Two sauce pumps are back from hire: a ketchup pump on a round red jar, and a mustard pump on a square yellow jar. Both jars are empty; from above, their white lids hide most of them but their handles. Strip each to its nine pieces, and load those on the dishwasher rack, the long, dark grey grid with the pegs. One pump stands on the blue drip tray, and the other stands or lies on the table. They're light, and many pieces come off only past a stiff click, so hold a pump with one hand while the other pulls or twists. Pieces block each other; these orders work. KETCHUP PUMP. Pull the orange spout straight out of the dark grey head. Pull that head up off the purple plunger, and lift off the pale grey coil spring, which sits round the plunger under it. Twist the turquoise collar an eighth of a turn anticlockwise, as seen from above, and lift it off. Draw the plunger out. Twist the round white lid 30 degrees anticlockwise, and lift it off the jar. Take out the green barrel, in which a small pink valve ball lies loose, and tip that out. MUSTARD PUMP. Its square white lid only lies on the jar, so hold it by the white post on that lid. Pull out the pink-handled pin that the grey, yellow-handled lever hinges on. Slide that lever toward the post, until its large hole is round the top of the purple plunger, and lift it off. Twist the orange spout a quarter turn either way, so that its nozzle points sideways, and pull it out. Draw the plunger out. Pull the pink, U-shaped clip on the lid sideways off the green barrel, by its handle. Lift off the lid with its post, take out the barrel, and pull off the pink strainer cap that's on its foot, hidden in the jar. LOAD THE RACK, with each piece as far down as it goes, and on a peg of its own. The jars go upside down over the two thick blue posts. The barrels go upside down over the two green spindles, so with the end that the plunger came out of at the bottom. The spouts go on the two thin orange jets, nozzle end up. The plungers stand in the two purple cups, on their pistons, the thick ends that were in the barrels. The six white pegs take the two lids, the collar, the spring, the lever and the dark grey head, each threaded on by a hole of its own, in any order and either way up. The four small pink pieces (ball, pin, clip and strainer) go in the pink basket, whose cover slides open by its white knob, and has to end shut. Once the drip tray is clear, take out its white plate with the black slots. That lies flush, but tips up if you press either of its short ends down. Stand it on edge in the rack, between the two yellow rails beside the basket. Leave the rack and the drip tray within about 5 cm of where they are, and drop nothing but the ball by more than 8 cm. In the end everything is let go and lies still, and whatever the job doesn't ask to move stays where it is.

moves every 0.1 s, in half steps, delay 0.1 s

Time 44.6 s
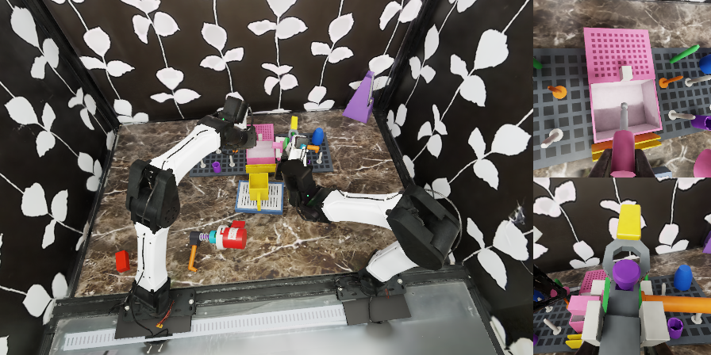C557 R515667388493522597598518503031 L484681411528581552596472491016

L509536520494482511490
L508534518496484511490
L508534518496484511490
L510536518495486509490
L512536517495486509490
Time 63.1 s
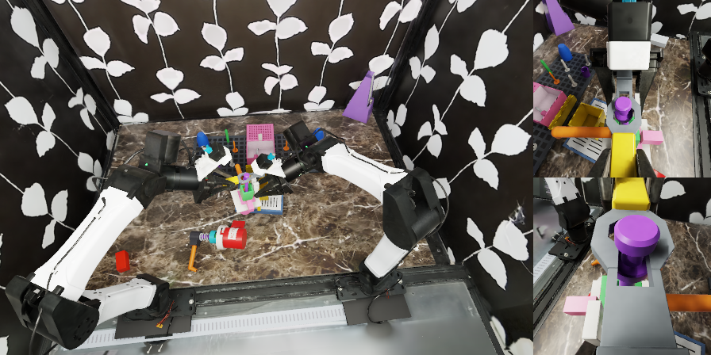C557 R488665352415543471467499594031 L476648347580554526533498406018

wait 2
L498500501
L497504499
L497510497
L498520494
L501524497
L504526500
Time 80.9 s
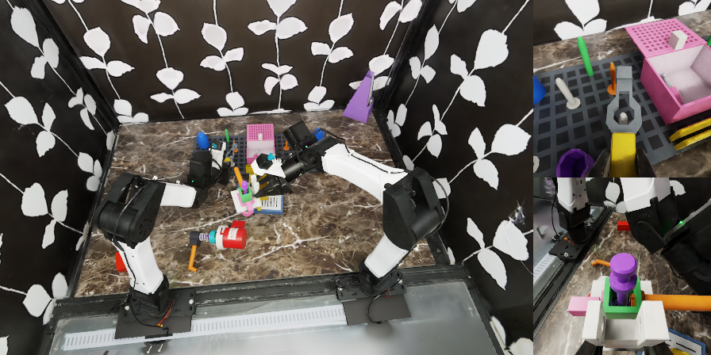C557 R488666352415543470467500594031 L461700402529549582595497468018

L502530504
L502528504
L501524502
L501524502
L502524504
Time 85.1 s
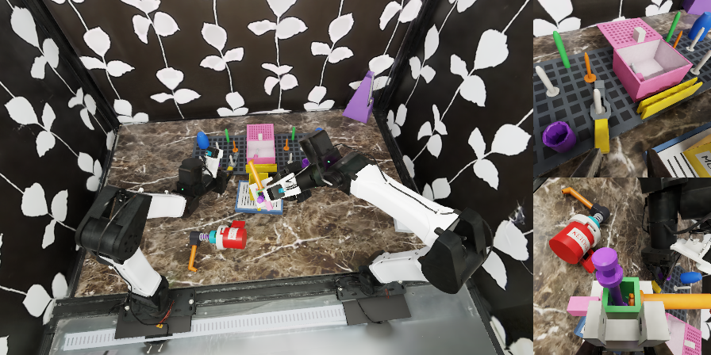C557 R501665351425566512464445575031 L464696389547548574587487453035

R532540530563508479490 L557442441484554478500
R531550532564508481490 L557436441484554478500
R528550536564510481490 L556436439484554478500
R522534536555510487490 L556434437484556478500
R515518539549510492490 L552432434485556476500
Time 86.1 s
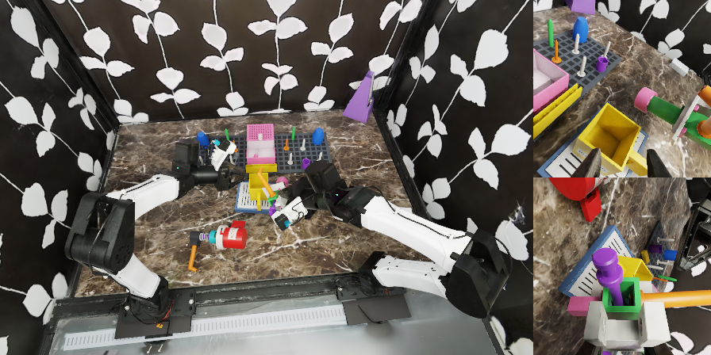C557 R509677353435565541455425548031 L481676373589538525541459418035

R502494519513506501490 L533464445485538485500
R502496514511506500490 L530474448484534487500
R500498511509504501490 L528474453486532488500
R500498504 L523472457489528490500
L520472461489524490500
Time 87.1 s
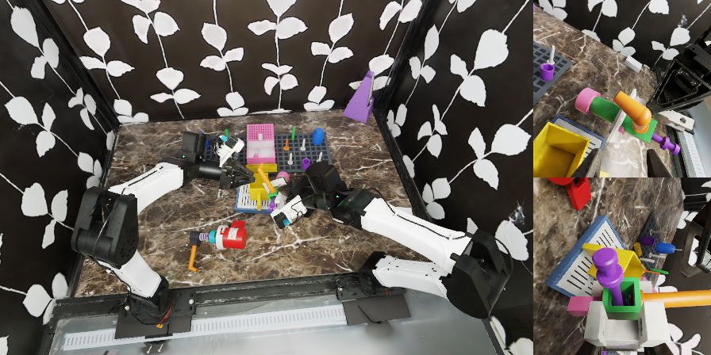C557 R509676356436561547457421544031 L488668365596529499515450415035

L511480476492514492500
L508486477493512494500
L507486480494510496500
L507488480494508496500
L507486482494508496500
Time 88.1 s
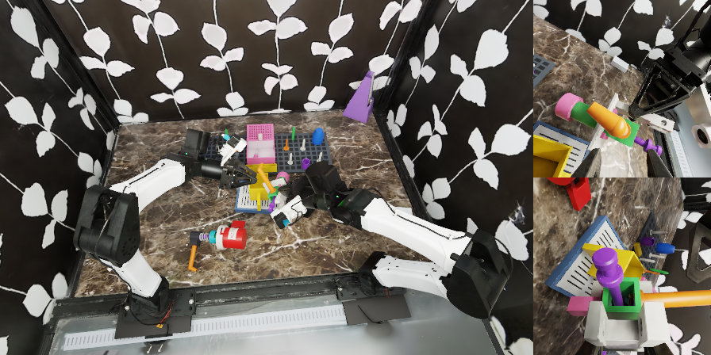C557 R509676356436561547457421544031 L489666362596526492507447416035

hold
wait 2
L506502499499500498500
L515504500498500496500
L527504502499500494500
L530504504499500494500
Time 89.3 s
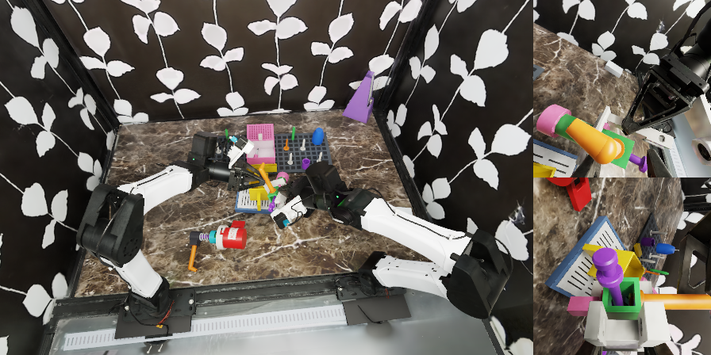C557 R509676355436561547456421544031 L496666361597521490503445417035

L516512511
L512514512
L510518513501494502500
L508518514499494503500
L506518515499494503500
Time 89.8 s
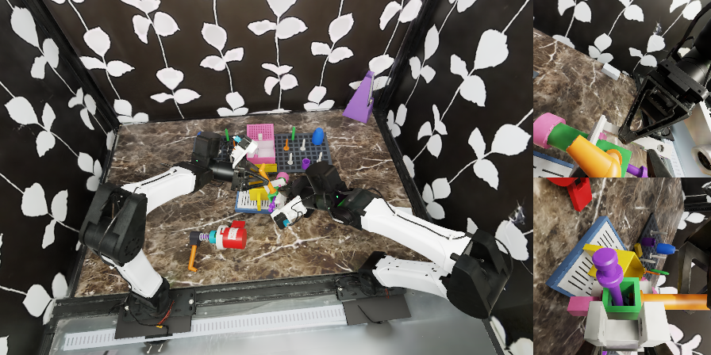C557 R509676355436561547456421544031 L498665360597519489501445417035

L504518515501494502500
L502518514502494504500
L502518514502494504500
L502518514502494504500
L503514512502494504500
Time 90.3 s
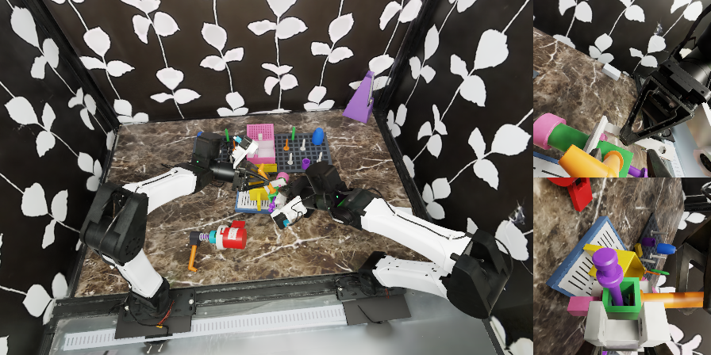C557 R509676355436561547456422544031 L499666361598519489502444417035

L501510508
L502504504
hold
hold
hold
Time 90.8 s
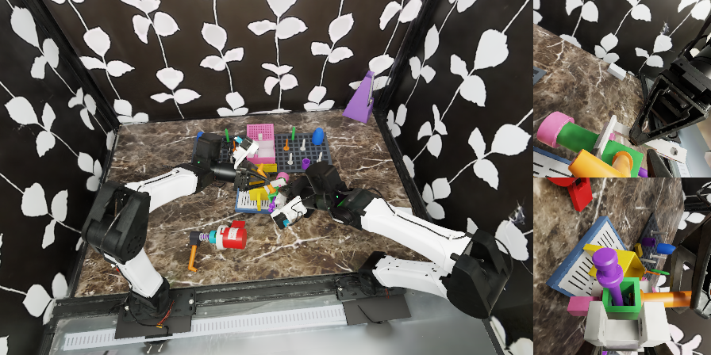C557 R509676355436561547456422544031 L499668362597521492505445416035

hold
L499500498498502501465
L499500498498502501465
L499500498500502500487
L499498498499502498488
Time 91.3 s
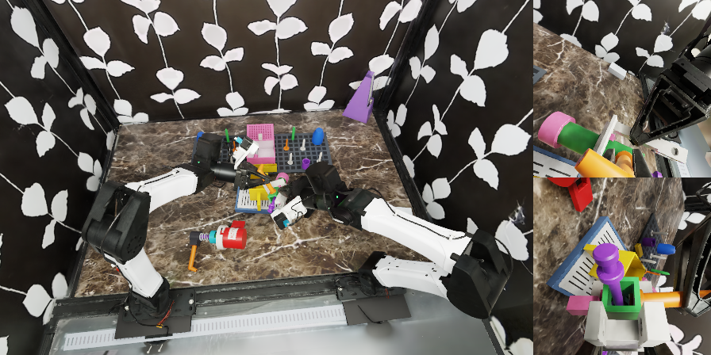C557 R509676355436562546456422544031 L499668362597521492505445417013

L499498498499502498488
L499498498499502498488
L500498500496496502490
L500498500493492505490
L500498500488480512490
L499498503482470519490
R499496503 L497496503479462522490
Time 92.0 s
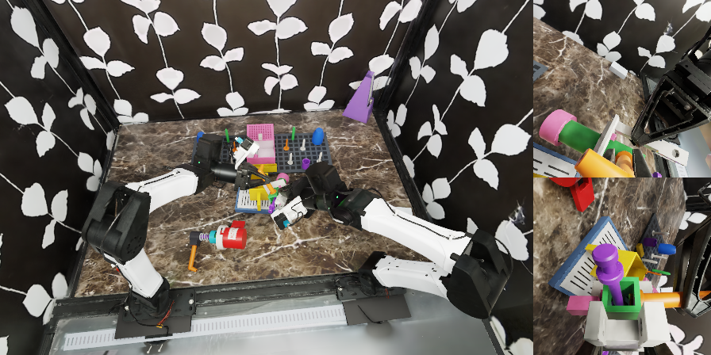C557 R509677355437562546456422544031 L499669362597523494509442419013

R497494503 L495494504475456524490
R497494503 L493496505474454526490
R497494503 L494496507474452526490
R497494503 L492498508474452526490
R497494503 L491498508474452524490
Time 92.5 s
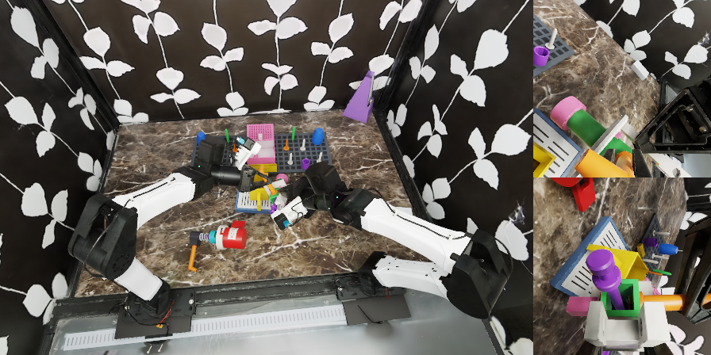C557 R509677355437562546456422545031 L500669362592538512535436432013

R497494503 L491498508472452525490
R497494503 L489498509472452525490
R497494503 L489498509472450527490
R496494502 L487498506472450527490
R496494502 L485498504474450526490
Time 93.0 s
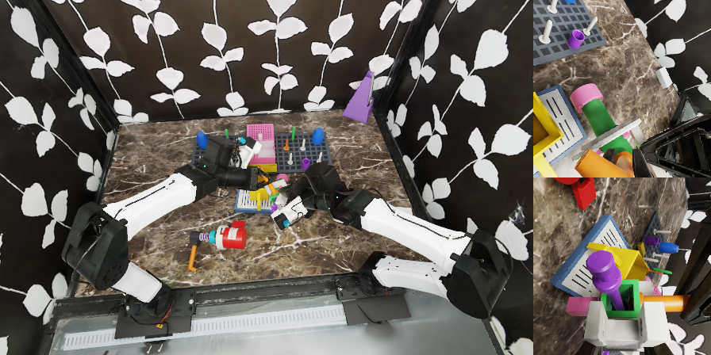C557 R509677355438563547455422545031 L500669363579555526560435454013

R494494501 L485498504474450526490
R494494501 L484498503474450526490
R496494502 L485498504474450526490
L483506505472450527490
L485508504472450525490
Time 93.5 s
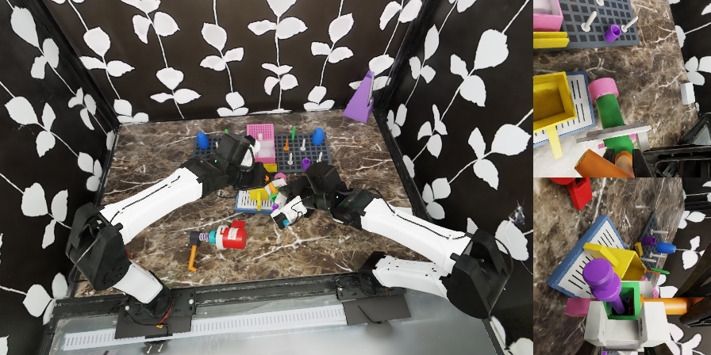C557 R509676355437561547456421544031 L500669364563569535578441478013

L484508503474450524490
L483506501474450526490
L483506501474450526490
L483506501474450526490
L482506499481458521490
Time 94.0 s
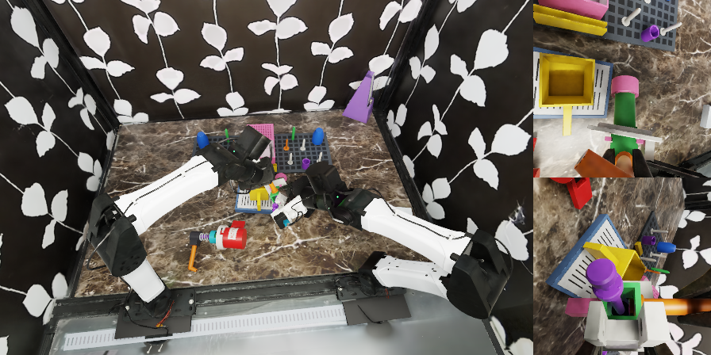C557 R509676356437561547456421544031 L500669364541584536588454507013

R497500497 L481504497486464517490
R497500497 L483504496491476510490
L488504498494482507490
L489502500498488505490
L492502501500492504490
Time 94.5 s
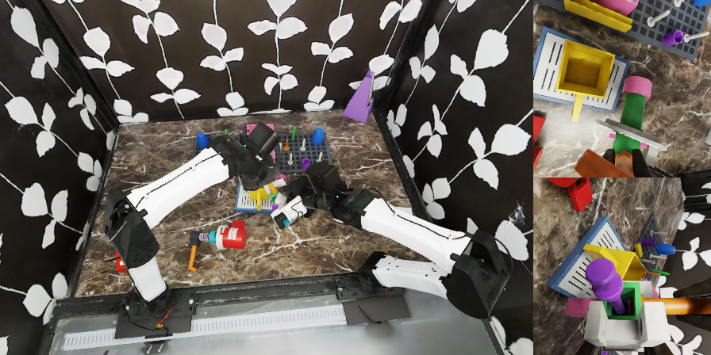C557 R509676355436561546457421544031 L499669364528590533589462526013

L492502501500492504490
L492502501501494506490
L494502502502494504490
L494500502
R503498503 L494500502
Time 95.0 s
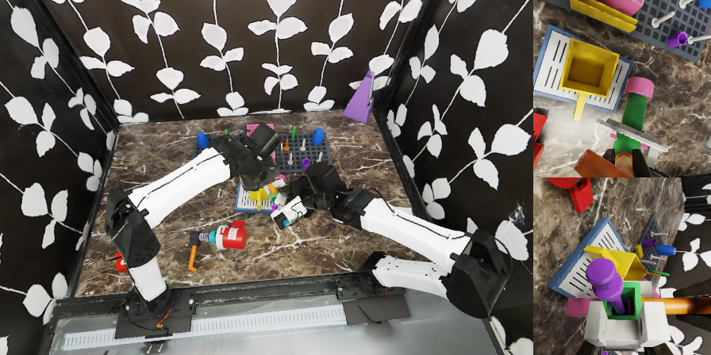C557 R509676355436562546456422544031 L498670364526591533589464529013

L494500502
L497500503
hold
hold
hold
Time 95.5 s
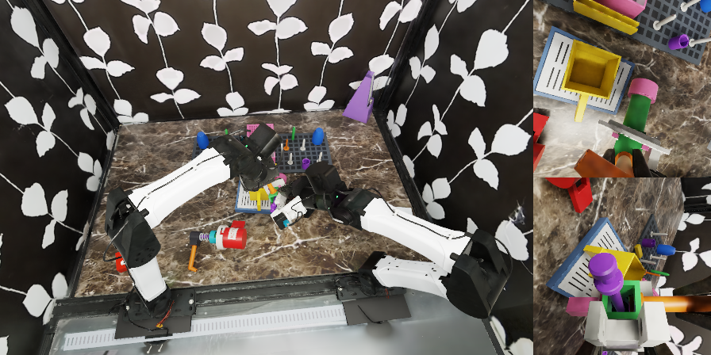C557 R508676355436561546456421544031 L498670364525591534589464530013

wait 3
R502500499 L500500500498500501490
R502500499501504497490 L500500500496498502490
R501500497502508495490 L499500498495492504490
R498500496506512493490 L497500499492488506490
R498500496506514493490 L497500497491486508490
R500500496506516493490 L498498496491486508490
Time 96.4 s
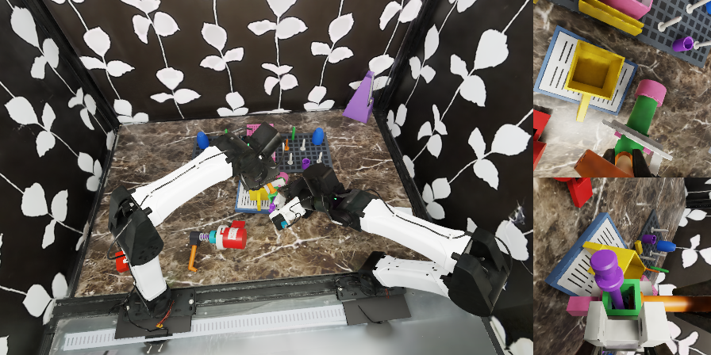C557 R508676355439562549455422543031 L498670365523592533588466533013

R501500497504518494490 L498498496491484508490
R500500496505518496490 L498496494492484508490
R501500497503514497490 L498496496494488507490
R501502497501512497490 L498498496496490506490
R502502499500508500490 L501498497497494503490
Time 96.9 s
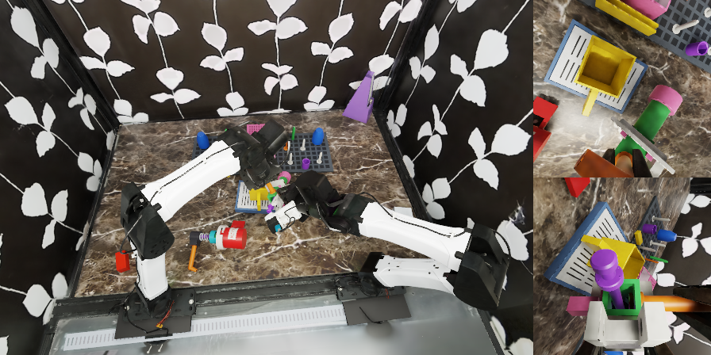C557 R508676354447561558455421542031 L497670364515595529586473543013

R502504499498506501490
R500504500 L497496499
R499506498 L496492502
R499504498 L493488503
R500504500 L492484506
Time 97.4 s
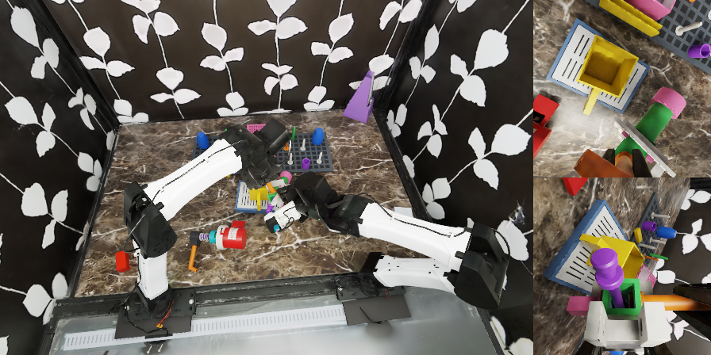C557 R508675354448561559456421542031 L497670364514595528586475545013

R500504500 L491480508
R502506499 L489480509
R502506499 L489480509
R502506499 L486480513
R502506499 L486480513
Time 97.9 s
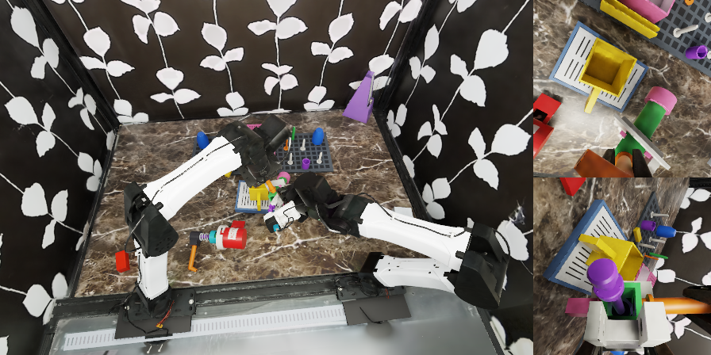C557 R508675354448561560457421543031 L497667365514595528586474545013

R502506499 L485484511
R502506499 L484486509
R501504497 L485488506
R501504497 L489492505
R501506497 L492494501
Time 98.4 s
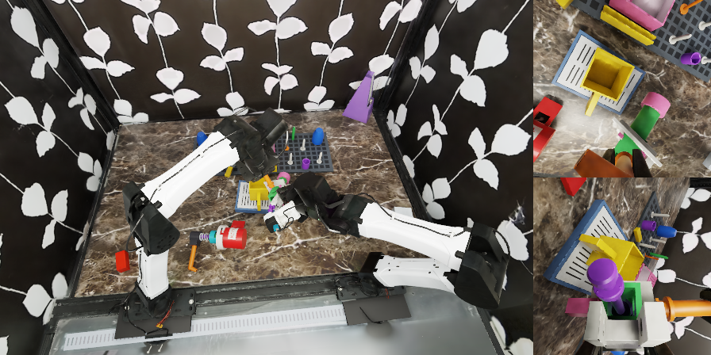C557 R508675354448561560457421543031 L495664367514595529585474545013

R502504499 L494496501
R502504499 L494498501
R502504499 L494498502
R502504499 L494496502
R502504499 L496496502
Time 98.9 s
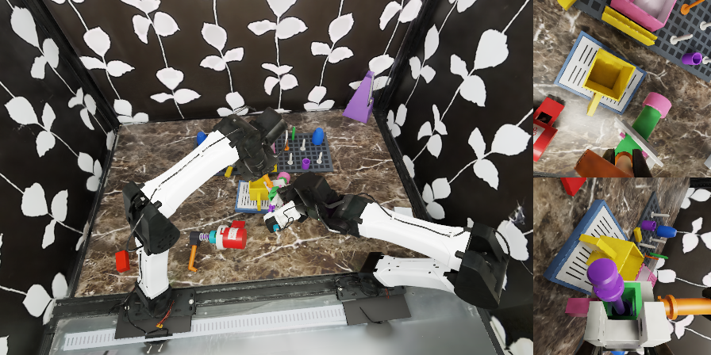C557 R508675354448561560457421543031 L495664367513595529586475545013

R502504499
R502504499
R502504499
R502504499
R502504499
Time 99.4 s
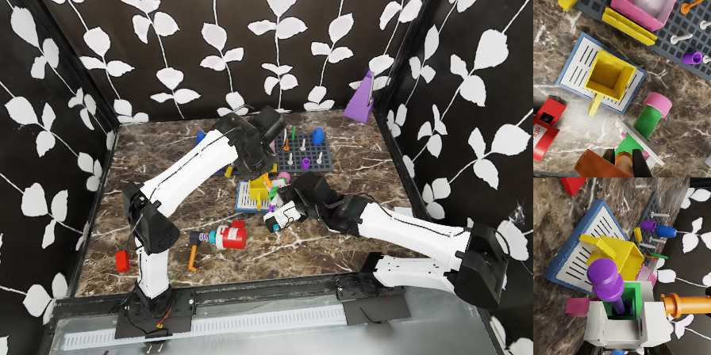C557 R508675354448561560457421543031 L494664367513595528586475544013

R502504499
R502504499
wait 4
L491500519506500504490
L483500536509502507490
L470500563516506511490
L463498581522508515490
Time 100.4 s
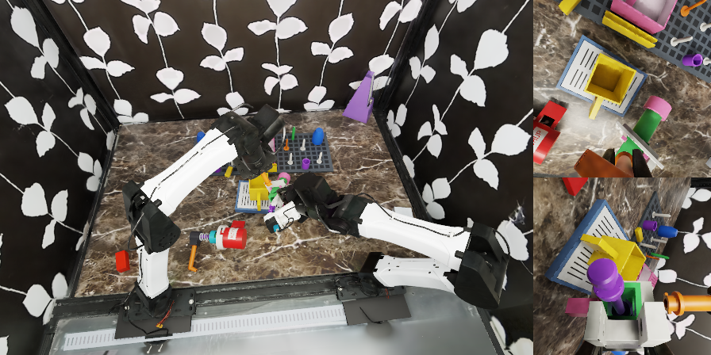C557 R508676354448561559456421543031 L493664369513595528587475544013

L462496593528510519490
L463492596530512520490
L465490596530514520490
L464490598530514520490
L473490575524510516490
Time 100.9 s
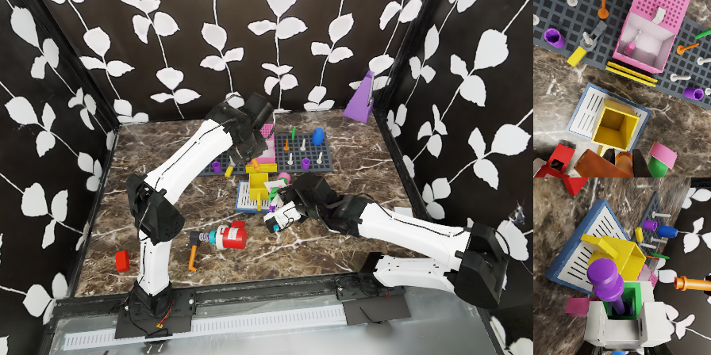C557 R508676354448561559456421543031 L485665385506592539591479536013

L473490575527510517490
L473490579527510517490
L469490594529510518490
L472492577526508515490
L474500576526508515490
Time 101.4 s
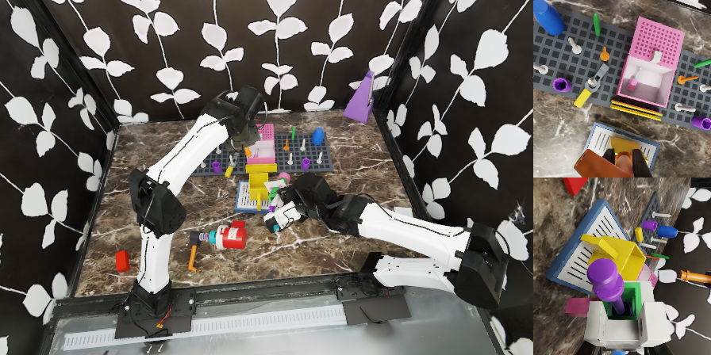C557 R508676354448561559456421543031 L479665398500587549594484529013

L477506578526510515490
L473518588528510519490
L476518571522506515490
L476526571522506515490
L477526573524508516490
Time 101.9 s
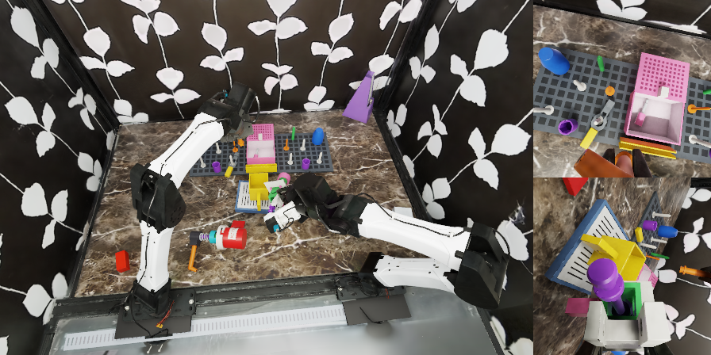C557 R508676354448561559456421543031 L473668411496582558597489522013

L471532584529508516490
L478524570523506514490
L480524570523506512490
L486516565524506511490
L485518561524506509490
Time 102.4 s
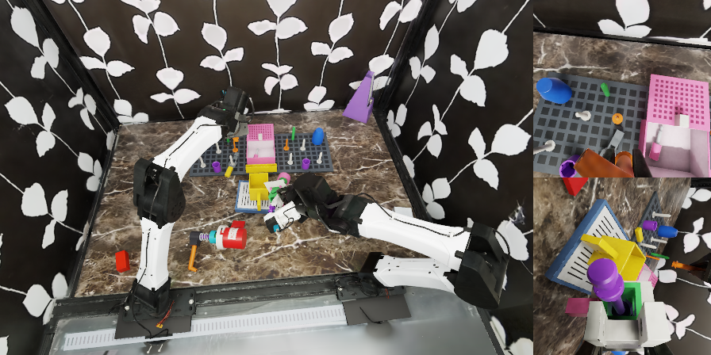C557 R508676354448561559456421543031 L469675421493576565598494517013

L483520557522504510490
L489512544518502507490
L493510534516502506490
L498512525512500503490
L498514520512500503490
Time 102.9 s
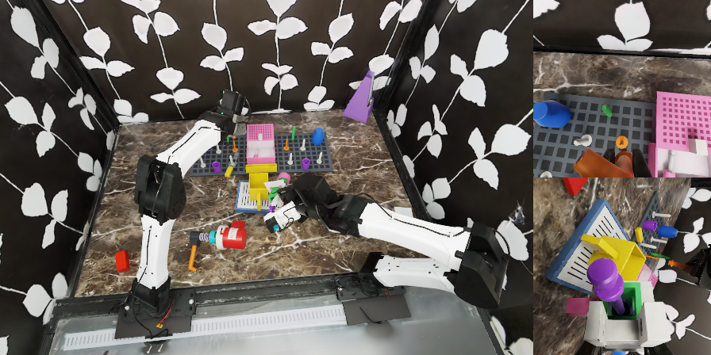C557 R508676354448561559456421543031 L466679428493571570599497513013

L495518519510498502490
L495520518508498503490
L494512516510498502490
L495512513507498501490
L496514511507498501490
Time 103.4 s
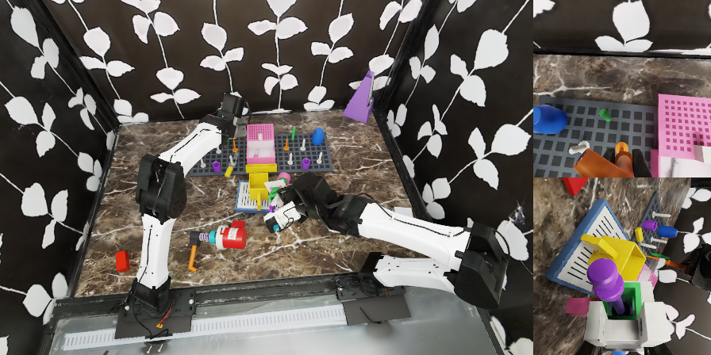C557 R508676354448561559456421543031 L466683430493570571599498512013

L498508510509498501490
L498508510507498501490
L497504508507498501490
L498496510507496501490
L498496510507496501490
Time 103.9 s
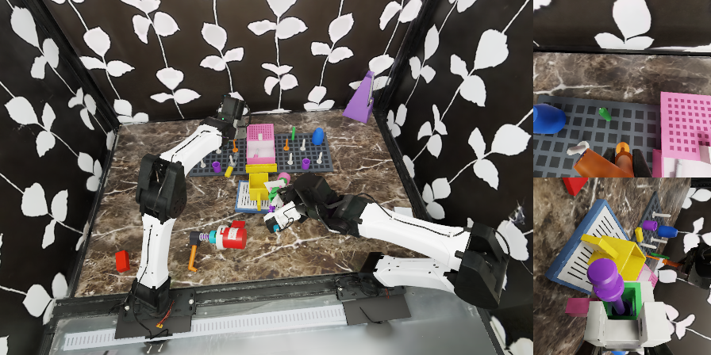C557 R508676354448561559456421543031 L466685430493570571599498512013

L498498510507496501490
L499498509506498499490
L500500504
hold
hold
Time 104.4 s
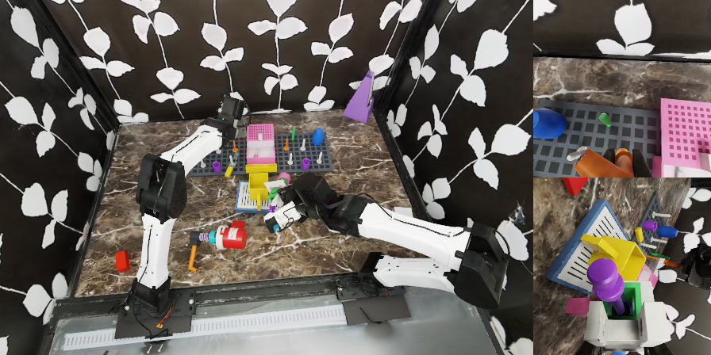C557 R508676354448561559456421543031 L466684431492567573599498513013

hold
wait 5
L499500498
L499502498
L499504498
L501504497
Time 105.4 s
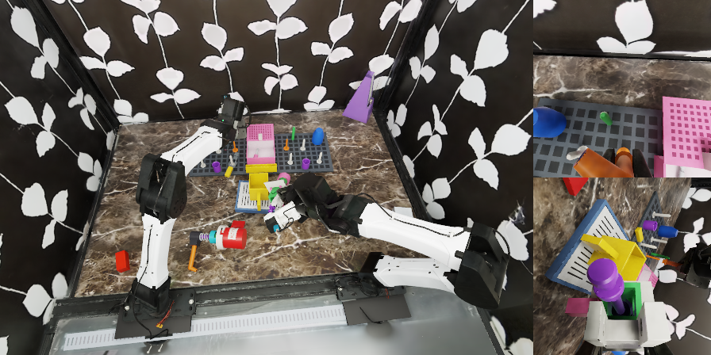C557 R508676354448561559456421543031 L465685431491568573599499513013

L499502498503498501490
L499500498
L500494500
L502492499
L503490501
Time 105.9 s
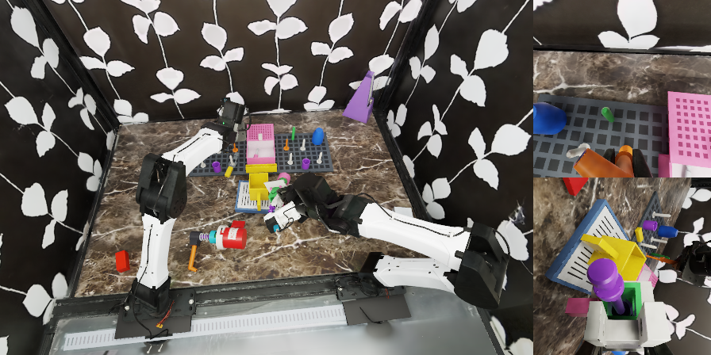C557 R508676354448561559456421543031 L465688430490568572599500514013

L502488499
L502486499
L502486499
L502486499
L502486499
L500486500
L500486500
L498488501
L498488501
L498488501
L500488500
L500488500
L500490500
L500490500
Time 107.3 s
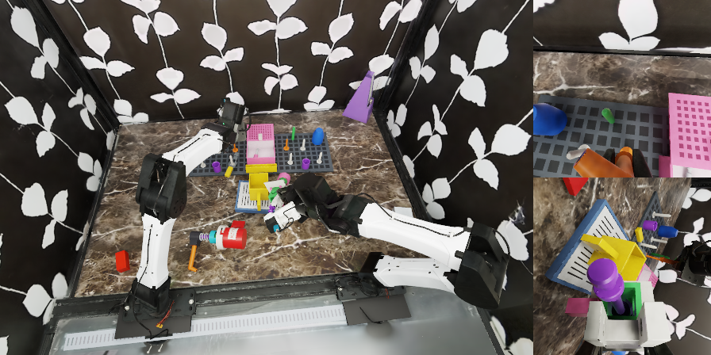C557 R508676354448562559456421543031 L464688430490567573599500514013

L502494499
hold
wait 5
L504500500
L506500499
L506498499
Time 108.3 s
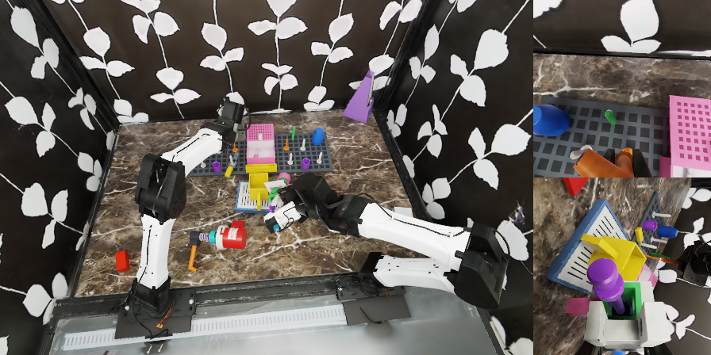C557 R508676354448562559456421543031 L464687430489567574599500515013

L509496501
L509496501
L509496501501502497490
L509498501
L509498501
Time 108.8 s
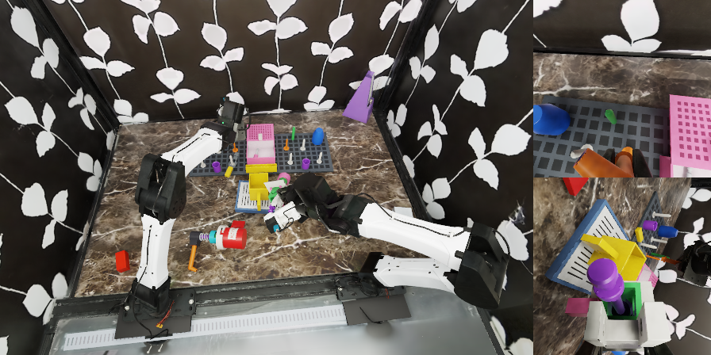C557 R508676354448562559456421543031 L464687430489567573599500515013

L509498501
L507498501
L506498499
L504498500
hold
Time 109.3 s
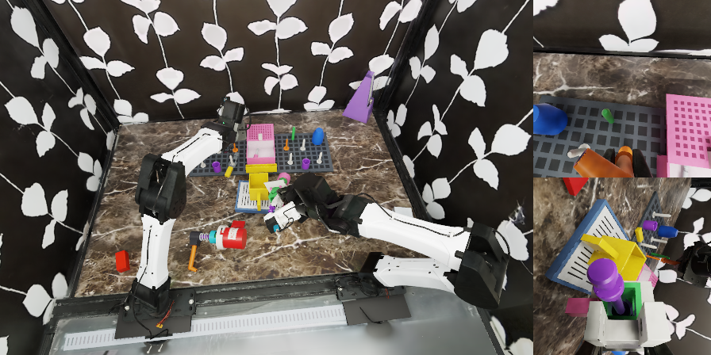C557 R508676354448562559456421543031 L465686430490567573599499514013

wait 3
L501500502
L501504502
L501508502
L501512502
L501518502
L500524500
L499526498
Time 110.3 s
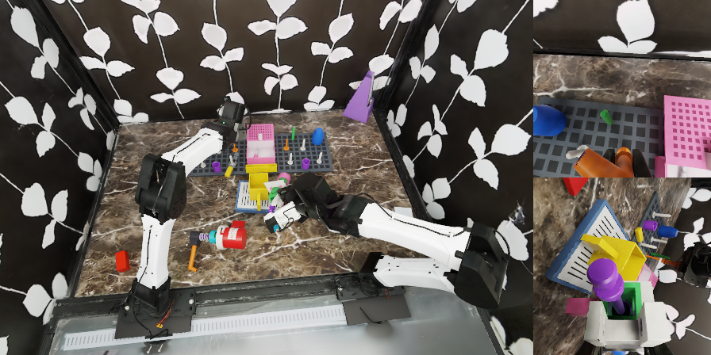C557 R508676354448562559456421543031 L465686430491567574599498514013

L498536496
L498540496
L498544496
L498546496
L500550496
